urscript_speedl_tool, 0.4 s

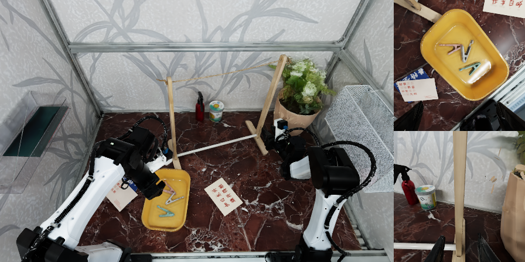R 318 761 638, -31 8 95, 95 0 31, 41. L -157 684 337, 15 98 13, 68 0 -73, 92. Camera 886, 0 77 64, 100 0 0

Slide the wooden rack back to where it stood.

speedl(in_tool([0.012, 0.013, 0.084, -0.02, 0.01, 0.00]), a=5) # right
rq_move(146) # right
speedl(in_tool([0.000, 0.000, 0.000, 0.00, 0.00, 0.00]), a=5) # left
rq_move(1) # left
